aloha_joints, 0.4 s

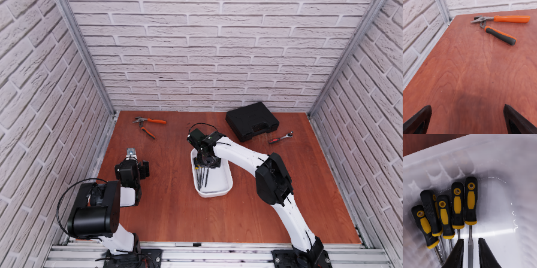R joints 45 136 118 -62 12 51, 379 28 44, 25 -2 -97, -13 -99 -1, 16. L joints 6 91 21 41 -13 6, 371 373 55, 83 30 -47, 24 -95 -19, 85. Camera -118 66 886, 63 0 -78, 0 -100 1
[0.104, 1.586, 0.371, 0.718, -0.229, 0.103, 1.00, 0.779, 2.373, 2.065, -1.086, 0.204, 0.897, 0.19]

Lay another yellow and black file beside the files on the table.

[0.104, 1.586, 0.371, 0.718, -0.229, 0.103, 1.00, 0.781, 2.373, 2.014, -1.036, 0.204, 0.898, 0.20]
